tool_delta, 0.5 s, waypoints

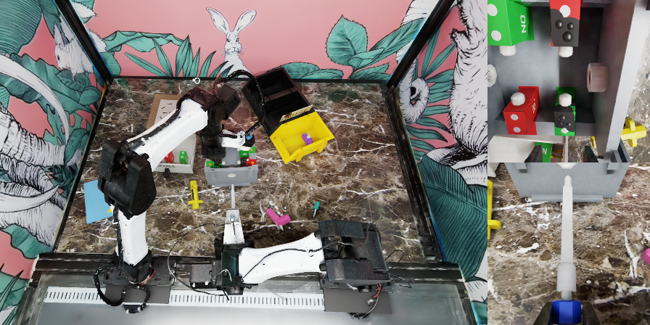R -28 803 205, -4 65 76, 100 0 5, 21. L -85 751 426, 1 100 1, 5 1 -100, 31. Camera 875, 0 88 47, 100 0 0

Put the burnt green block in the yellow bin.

R499500500500500500479 L500499518499499500501
